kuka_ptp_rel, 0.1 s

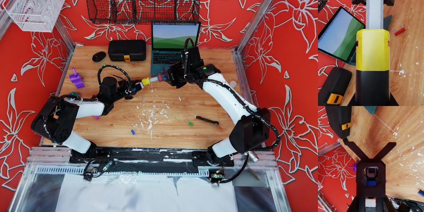R joints 27 86 76 -35 -23 90, 332 -60 225, 38 64 -67, -64 -33 -69, 28. L joints -22 89 31 39 20 51, 358 87 124, 68 -67 -31, -66 -36 -67, 33. Camera -154 -33 869, 46 0 -89, 2 -100 1

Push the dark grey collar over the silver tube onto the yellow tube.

R: PTP_REL {A1 -0.06, A2 0.05, A3 0.05, A4 -0.06, A5 -0.06, A6 -0.07}
R: GRIP(21.7)
L: PTP_REL {A1 0.06, A2 0.15, A3 0.08, A4 0.00, A5 0.06, A6 0.02}
L: GRIP(20.7)
